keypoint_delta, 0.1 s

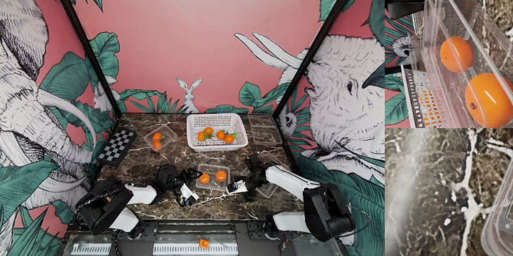R 227 836 273, -50 85 -16, -26 2 97, 80. L 34 788 334, 87 37 32, -34 93 -14, 79. Camera 882, 1 77 64, 100 -1 0

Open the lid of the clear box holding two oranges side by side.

R498499502496500507499496498 L508498502498504499501496500
